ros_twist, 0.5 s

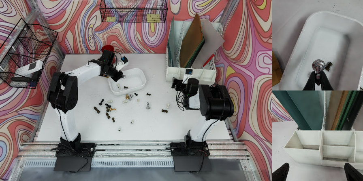R 413 -306 96, 94 6 -32, 2 -99 -11, 90. L 432 73 110, 37 -45 -81, -77 -64 0, 12. Camera -196 -28 879, 56 1 -83, 0 -100 -1

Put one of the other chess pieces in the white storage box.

right_twist: {linear: {x: 0.000, y: 0.000, z: 0.000}, angular: {x: 0.00, y: 0.00, z: 0.00}}
right_gripper: {position: 0.090}
left_twist: {linear: {x: -0.024, y: 0.009, z: -0.124}, angular: {x: 0.04, y: 0.10, z: 0.00}}
left_gripper: {position: 0.000}
